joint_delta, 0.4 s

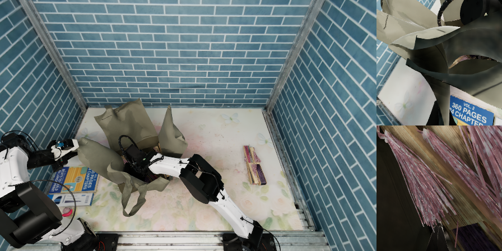R joints 58 138 106 -24 -18 64, 264 218 15, 1 61 -79, -1 -79 -61, 0. L joints 41 83 71 -73 55 111, 282 364 218, 57 -59 -57, -82 -42 -38, 5. Camera -132 -58 880, 64 -1 -77, -1 -100 1

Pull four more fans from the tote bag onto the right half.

R488488474517538478500 L500500500500500500498
